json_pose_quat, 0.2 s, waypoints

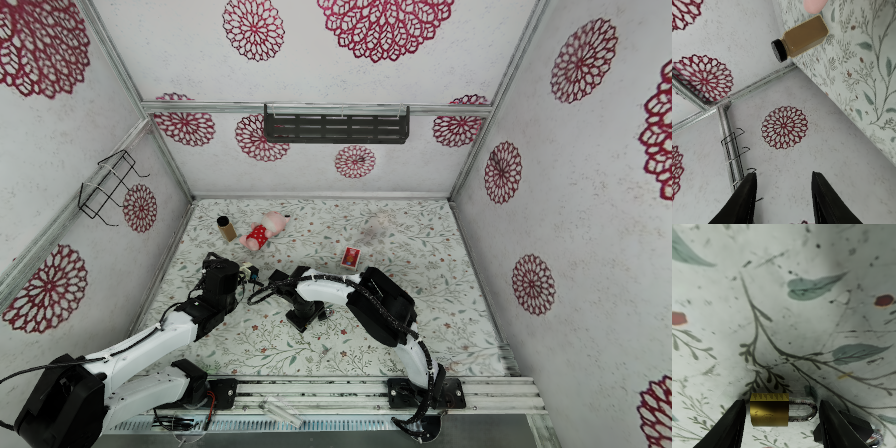R 199 24 13, -1 -2 -100, 76 -65 1, 53. L 306 300 185, 82 50 -26, -43 25 -87, 39. Camera -135 -57 878, 65 -1 -76, 0 -100 1
{"right": {"position": [0.199, 0.024, 0.013], "rotation": [0.007, 0.907, 0.420, -0.007], "gripper": 0.053}, "left": {"position": [0.306, 0.300, 0.185], "rotation": [0.583, -0.590, 0.531, -0.173], "gripper": 0.039}}

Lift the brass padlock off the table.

{"right": {"position": [0.199, 0.025, 0.015], "rotation": [0.005, 0.909, 0.417, -0.004]}}
